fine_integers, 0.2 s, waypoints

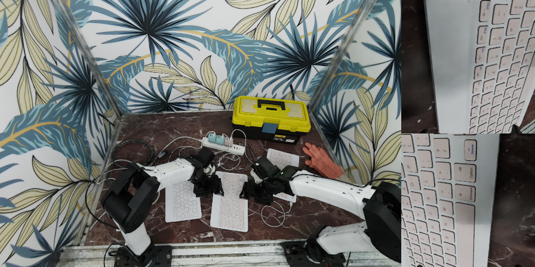R 190 -103 48, 6 38 -92, -16 -91 -38, 63. L 213 32 46, -15 -48 -87, -10 -86 49, 63. Camera -91 76 832, 63 1 -78, -2 -100 -3
19028,-10281,4845,-27407,2367,-360,6347,21296,3244,4571,26213,-1847,-1637,6306

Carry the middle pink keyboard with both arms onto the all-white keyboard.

19428,-9444,5617,-26986,2097,-467,6444,21622,2858,5555,25941,-1928,-867,6387
